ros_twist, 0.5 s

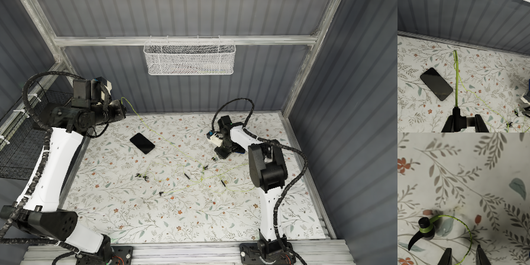R 428 -174 28, 13 13 -98, 70 -71 0, 23. L 415 226 369, 76 -16 -63, 3 -96 28, 19. Camera -121 -57 882, 64 0 -77, -2 -100 -1

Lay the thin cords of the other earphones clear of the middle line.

right_twist: {linear: {x: -0.063, y: 0.023, z: 0.130}, angular: {x: 0.06, y: -0.06, z: -0.03}}
right_gripper: {position: 0.023}
left_twist: {linear: {x: 0.000, y: 0.000, z: 0.000}, angular: {x: 0.00, y: 0.00, z: 0.00}}
left_gripper: {position: 0.016}
